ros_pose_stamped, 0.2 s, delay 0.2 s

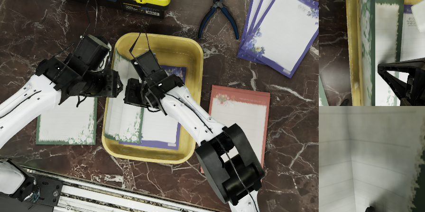R 300 76 19, -1 48 -87, 9 -87 -48, 0. L 299 125 100, 20 -33 -92, 10 -93 35, 45. Camera 74 -53 1078, 20 4 -98, 21 -98 0
right_pose: {position: {x: 0.3004, y: 0.0760, z: 0.0191}, orientation: {x: -0.967, y: -0.047, z: -0.006, w: 0.250}}
right_gripper: {position: 0.0000}
left_pose: {position: {x: 0.2992, y: 0.1253, z: 0.0999}, orientation: {x: 0.978, y: 0.065, z: 0.090, w: 0.175}}
left_gripper: {position: 0.0449}

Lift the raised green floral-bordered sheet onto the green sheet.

right_pose: {position: {x: 0.2868, y: 0.0665, z: -0.0044}, orientation: {x: -0.974, y: -0.045, z: 0.020, w: 0.220}}
left_pose: {position: {x: 0.2998, y: 0.1255, z: 0.0995}, orientation: {x: 0.978, y: 0.065, z: 0.092, w: 0.174}}
left_gripper: {position: 0.0415}
